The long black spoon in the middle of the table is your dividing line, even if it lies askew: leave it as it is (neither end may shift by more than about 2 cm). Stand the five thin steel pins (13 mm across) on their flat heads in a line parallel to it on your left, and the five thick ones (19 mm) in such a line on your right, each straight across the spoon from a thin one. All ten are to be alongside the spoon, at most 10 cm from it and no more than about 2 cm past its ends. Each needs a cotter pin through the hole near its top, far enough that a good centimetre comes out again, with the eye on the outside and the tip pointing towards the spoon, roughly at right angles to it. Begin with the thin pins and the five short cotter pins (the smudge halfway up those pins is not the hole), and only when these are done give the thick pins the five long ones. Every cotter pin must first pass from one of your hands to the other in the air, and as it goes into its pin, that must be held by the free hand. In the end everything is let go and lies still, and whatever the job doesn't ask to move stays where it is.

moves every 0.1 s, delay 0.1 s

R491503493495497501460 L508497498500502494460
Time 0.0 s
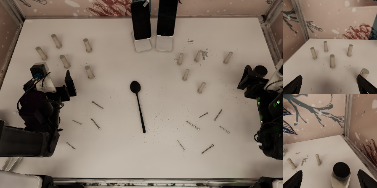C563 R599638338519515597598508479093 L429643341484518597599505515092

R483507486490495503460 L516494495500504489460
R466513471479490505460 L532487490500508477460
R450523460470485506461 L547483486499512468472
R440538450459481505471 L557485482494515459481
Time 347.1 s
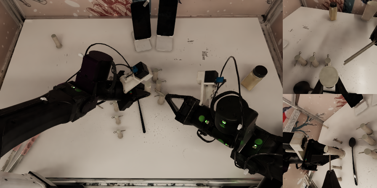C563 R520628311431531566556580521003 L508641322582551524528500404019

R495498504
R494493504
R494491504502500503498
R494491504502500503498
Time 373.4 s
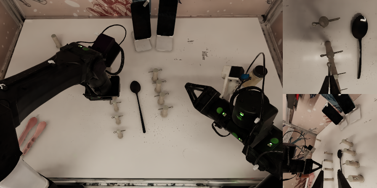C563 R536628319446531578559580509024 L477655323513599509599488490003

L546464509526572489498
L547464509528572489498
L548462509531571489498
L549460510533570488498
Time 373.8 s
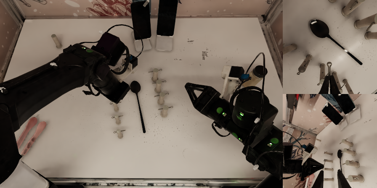C563 R536628319446531578559580509024 L487653323527596510570488430003

L550458511536570487498
L551457511538569486498
R492504495500497500500 L552457510540568486498
R484507490500494500500 L553457508541568486498
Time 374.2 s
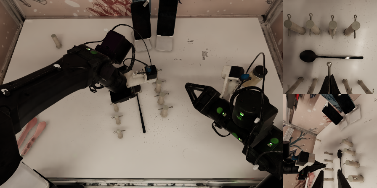C563 R536628319446531578559580509024 L497649323541591511513506401003

R473511486500491500500 L552459506539563486498
R466516482500488500500 L550461504537557487498
R470516488500491500500 L543465498529542488498
R478515495500494500500 L538467493521529490498
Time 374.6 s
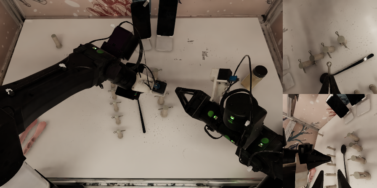C563 R528630316439531573558580514024 L508644324554584510461535415003

R484510503501497501500 L529469495514518491498
R486507507 L521471499510511491498
R486503508 L516471503508507491498
R486499509502499502500 L515472504507505492498
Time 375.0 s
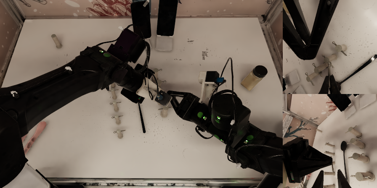C563 R523636317437534570559580514024 L513643321557582508448543426003

R489493506503499502500 L514473504507504492498
R492492503503499502500 L513473504506504492498
R495494500502499502500 L512475503506503493498
R496497499 L509479501504502494498
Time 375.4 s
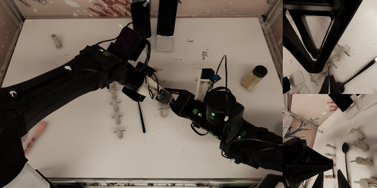C563 R521636319437532570558580515024 L515641322559580509448546428003

R497498498 L505485500503501496498
R497499498 L502491499
R497499498 L500497500
R498499499
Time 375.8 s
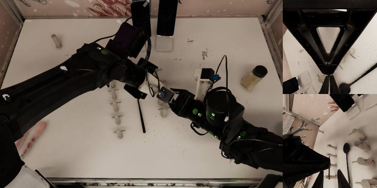C563 R520635319436531570557580516024 L517636322563577510449551431003

hold
hold
hold
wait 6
R501500499500500500476
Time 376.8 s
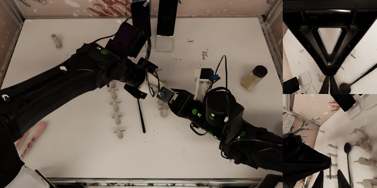C563 R520635319436531570557581517024 L517636322563577510449551431003

R502498499500500500476
R502498499500500500491
R502499499
R502499499
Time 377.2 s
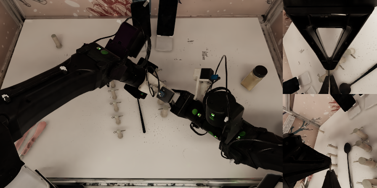C563 R520635319436531570557581517003 L517636322563577510449551431003

R502499499
R502499499
R502499499
R502499499
R502499499
hold
L499501501
L498502501
